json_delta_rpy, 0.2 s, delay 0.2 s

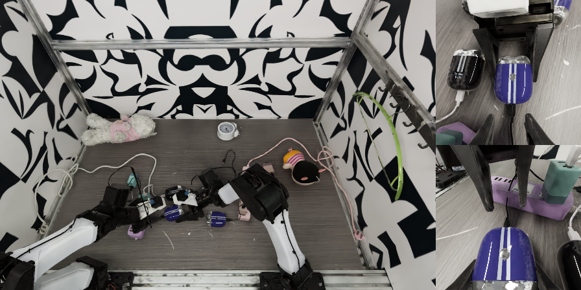R 241 84 12, -30 87 -38, 94 33 0, 57. L 218 151 53, 35 -61 -71, -92 -36 -14, 31. Camera -132 -67 891, 63 0 -78, 0 -100 0

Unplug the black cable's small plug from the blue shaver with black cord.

{"right": {"grip": 0.16}, "left": {"position": {"x": 0.2, "y": -0.4, "z": 0.2}, "rotation": {"roll": 0.0, "pitch": -0.1, "yaw": 0.0}, "grip": 0.31}}
